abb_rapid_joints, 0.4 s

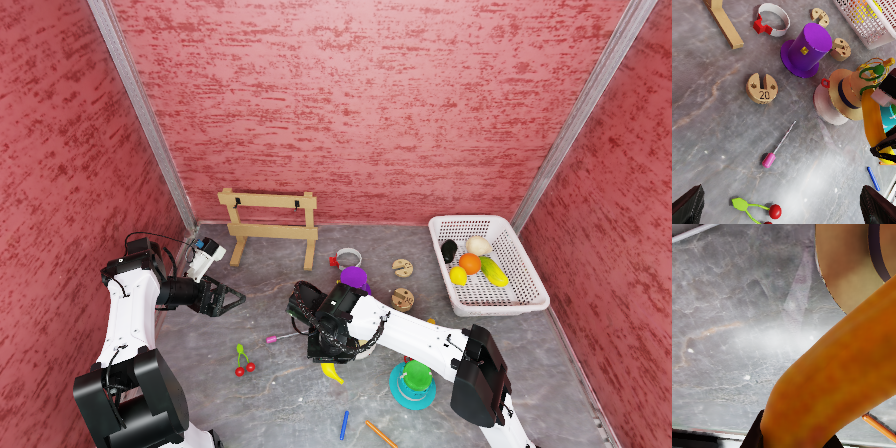R joints 60 125 114 -74 -2 59, 220 82 114, 3 9 -100, 2 -100 -9, 23. L joints 25 91 80 -73 50 48, 321 311 222, 39 -66 -65, -55 -73 41, 91. Camera -97 72 888, 69 0 -72, 1 -100 2
T_ROB_R: MoveAbsJ [59.5,124.6,114.1,-74.1,-1.7,59.0], vmax, fine, tool0;
T_ROB_R: g_MoveTo 22.8;
T_ROB_L: MoveAbsJ [25.2,90.5,79.9,-72.5,49.9,48.5], vmax, fine, tool0;
T_ROB_L: g_MoveTo 90.8;

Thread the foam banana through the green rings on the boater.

T_ROB_R: MoveAbsJ [56.5,121.5,110.8,-73.6,-1.5,55.3], vmax, fine, tool0;
T_ROB_R: g_MoveTo 12.2;
